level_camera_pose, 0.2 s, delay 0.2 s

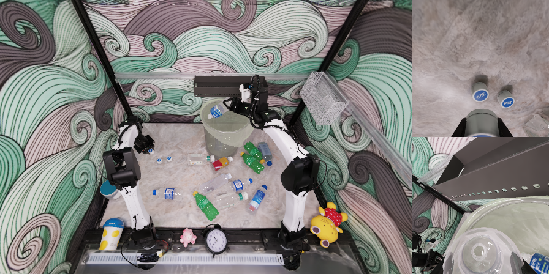R 116 541 679, -65 30 70, 69 62 38, 57. L -316 788 560, 17 98 14, 72 -22 66, 29. Camera 890, 0 76 65, 100 0 0
R529635420435530570569562538057 L421697390517598514572478566029

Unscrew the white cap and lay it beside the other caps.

R522658423450559564586531540017 L414712387501600499578500563000
